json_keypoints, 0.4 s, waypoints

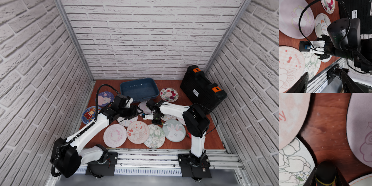R 267 -68 20, 1 0 -100, 99 -17 1, 30. L 243 67 205, 28 -76 -59, 1 -62 79, 58. Camera -127 59 886, 63 1 -78, 2 -100 1
{"right": {"points": [265.1, -68.1, 139.6, 242.2, -63.9, 19.3, 291.2, -72.3, 19.9]}, "left": {"points": [209.6, 157.2, 275.7, 243.4, 42.5, 235.4, 242.8, 90.7, 173.7]}}

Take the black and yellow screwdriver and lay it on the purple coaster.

{"right": {"points": [260.3, -72.6, 155.7, 246.1, -71.4, 36.1, 265.7, -75.2, 35.4]}, "left": {"points": [209.6, 157.3, 275.6, 243.4, 42.7, 235.1, 242.8, 90.5, 173.9]}}
